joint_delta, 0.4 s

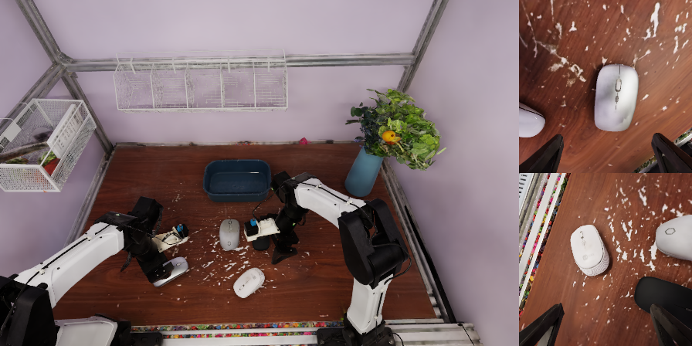R joints 27 105 74 -65 -32 -82, 237 -85 96, -31 43 -85, 93 32 -18, 88. L joints -16 74 45 -56 2 37, 206 234 79, 7 -7 -100, -81 -59 -1, 88. Camera -127 -50 886, 63 -1 -77, -2 -100 0

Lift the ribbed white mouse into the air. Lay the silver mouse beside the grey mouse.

R533532437542377264501 L500482484514535532501
